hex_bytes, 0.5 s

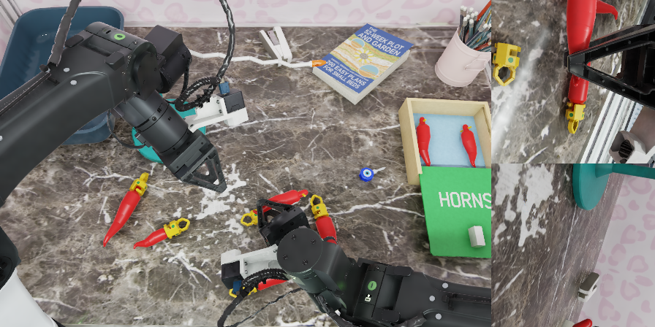R 33 603 225, -44 45 78, -33 -89 33, 15. L -47 537 248, 58 74 -35, 41 -63 -66, 38. Camera 716, 0 89 46, 100 0 0

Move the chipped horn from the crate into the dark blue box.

9FF80282472F90B5D3FFF800800800800800800953
